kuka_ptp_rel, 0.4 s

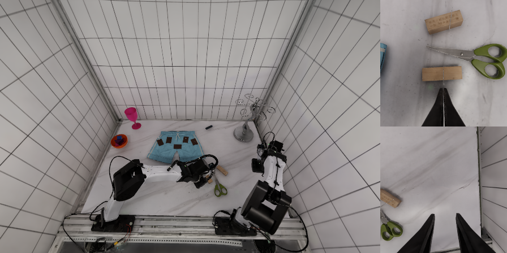R joints -32 80 60 -52 -4 -24, 261 -454 112, 29 -10 -95, -13 -99 6, 38. L joints -64 122 85 -23 -3 -3, 229 -151 28, 24 -42 -87, -87 -49 0, 0. Camera -124 -89 880, 67 2 -74, 2 -100 -1

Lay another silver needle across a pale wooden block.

R: GRIP(39.1)
L: PTP_REL {A1 -1.43, A2 -0.02, A3 5.77, A4 -5.94, A5 -0.78, A6 -2.17}
L: GRIP(0.0)
